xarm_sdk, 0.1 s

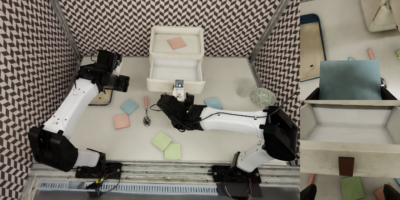R 292 -39 188, 92 -2 -39, -2 -100 1, 93. L 327 220 226, 58 -13 -81, -21 -98 1, 76. Camera -198 47 859, 57 4 -82, 3 -100 -2
right.set_servo_cartesian([292.0, -39.0, 187.9, 178.3, -66.8, 0.3])
right.set_gripper_position(841)
left.set_servo_cartesian([327.2, 219.6, 226.3, 179.6, -36.3, -11.7])
left.set_gripper_position(692)

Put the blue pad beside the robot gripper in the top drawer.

right.set_servo_cartesian([270.7, -61.8, 186.3, 178.0, -62.6, 5.0])
right.set_gripper_position(849)
left.set_servo_cartesian([330.9, 203.8, 245.7, 179.0, -36.3, -9.7])
left.set_gripper_position(324)
